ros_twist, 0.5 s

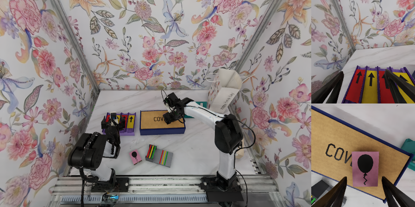R 368 -49 114, 28 15 -95, 46 -89 0, 78. L 362 331 148, 96 27 -6, 25 -94 -21, 94. Camera -135 57 881, 64 0 -77, -1 -100 0

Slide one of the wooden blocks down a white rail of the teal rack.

right_twist: {linear: {x: 0.000, y: 0.000, z: -0.001}, angular: {x: 0.00, y: 0.00, z: 0.00}}
right_gripper: {position: 0.078}
left_twist: {linear: {x: 0.000, y: 0.000, z: 0.000}, angular: {x: 0.00, y: 0.00, z: 0.00}}
left_gripper: {position: 0.094}
